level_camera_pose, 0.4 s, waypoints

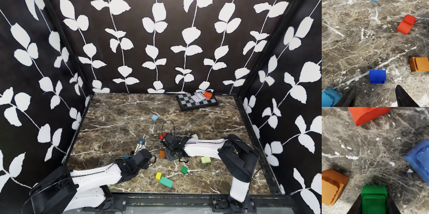R 81 880 373, -10 95 31, 95 0 31, 31. L -88 835 347, 14 72 68, 98 1 -22, 58. Camera 898, 1 77 64, 100 -1 0
R520720343490595531595500531031 L478709337514572568598501478058

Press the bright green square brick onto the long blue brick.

R522710345484596524580498560000
